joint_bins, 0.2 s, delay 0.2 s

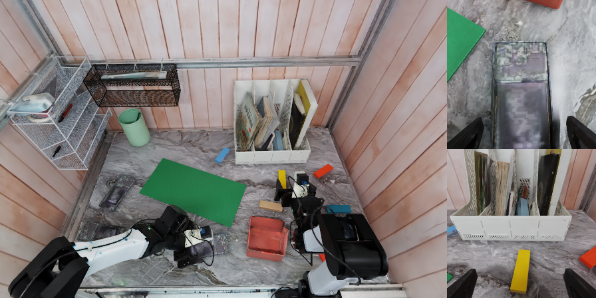R joints -6 91 11 71 -3 1, 365 -330 117, 98 -4 -17, -5 -100 -3, 90. L joints -44 91 39 -11 23 36, 192 31 27, 3 -57 -82, -100 -8 1, 90. Camera -77 -55 889, 63 -4 -78, -9 -100 -2

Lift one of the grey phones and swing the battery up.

128 128 128 128 128 128 255 128 128 128 127 128 128 255
